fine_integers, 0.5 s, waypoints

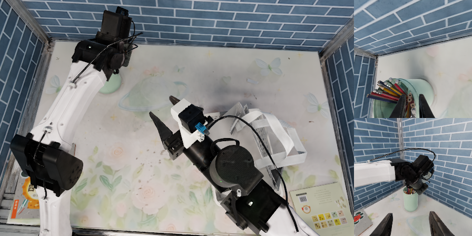R 323 31 362, 72 69 -1, 69 -72 0, 49. L 593 225 198, 66 30 -69, -2 -91 -42, 18. Camera 147 -1 796, 34 1 -94, 6 -100 1
32283,3093,36163,-17789,-7169,-17651,4877,59300,22535,19840,-25571,2370,-9615,1775

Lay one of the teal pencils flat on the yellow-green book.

32265,3139,36152,-17770,-7163,-17643,4874,59337,22830,19040,-25412,2127,-9495,1724
